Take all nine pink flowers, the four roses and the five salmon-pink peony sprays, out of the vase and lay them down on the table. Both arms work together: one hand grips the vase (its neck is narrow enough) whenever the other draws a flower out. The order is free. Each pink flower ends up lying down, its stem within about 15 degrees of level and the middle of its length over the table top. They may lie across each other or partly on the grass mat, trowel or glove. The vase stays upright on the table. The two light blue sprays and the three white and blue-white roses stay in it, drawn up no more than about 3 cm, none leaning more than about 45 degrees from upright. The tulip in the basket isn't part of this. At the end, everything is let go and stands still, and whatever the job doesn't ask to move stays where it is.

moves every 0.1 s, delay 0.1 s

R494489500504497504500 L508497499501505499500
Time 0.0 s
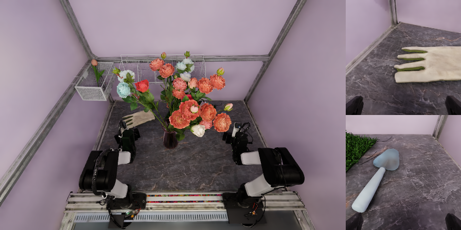C550 R599699378521536591598493480094 L420694375459533585590502543094

R489479500508493507500 L517493498502511498500
R479458498515487514500 L532487496504521496500
R473440498521483519500 L543480495506528495500
R467428498524479523500 L553477492507534495500
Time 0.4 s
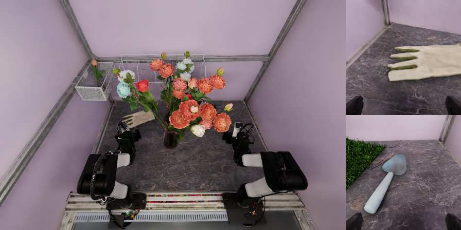C550 R596693377512530595599501487094 L424692374468532589594498534094

R463424497524476525500 L559478489507538495500
R460423494524473525500 L563481483507540496500
R460419492524472526500 L564481479507541497500
R460412490525471526500 L563481474508542498500
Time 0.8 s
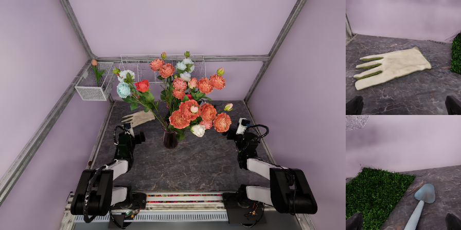C550 R586673376487508599597524510094 L440684371501523597600491501094

R460403489526471526500 L563480470509542499500
R461396486527470526500 L561481464509542500500
R462394482526470526500 L559481460510542500500
R463394477526469525500 L553483457510540500500
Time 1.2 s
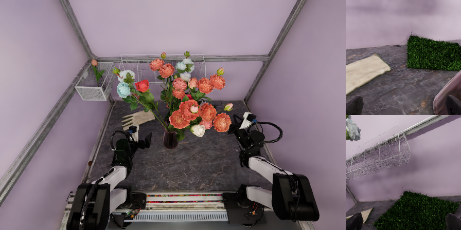C550 R576650375464481591581541541094 L456677362538514591592491463094

R462396473525468524500 L549487456510537501500
R466409473522470522500 L538491461509530501500
R470422473518473519500 L529492468509523500500
R479444478513480514500 L518493479507515500500
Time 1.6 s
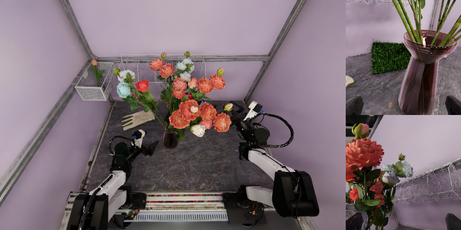C550 R565622370448452571555544571094 L469674351565507575576494435094

R486459482510485510500 L511494488505509500500
R493475489506491507500 L507494493504505501500
R496485494503495504500 L504495495504504501500
R497489496502497503500 L503496496503503501500
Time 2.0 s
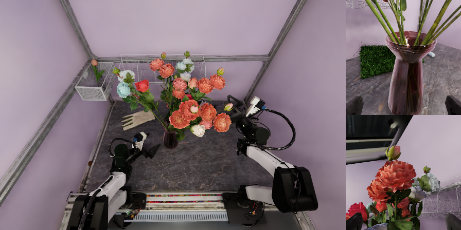C550 R560611366444441559541542581094 L472673348572504570570496429094

R498490497502498502500 L503498497502502501500
R498491497 L502498498
R498491498 L501498499
R499493499
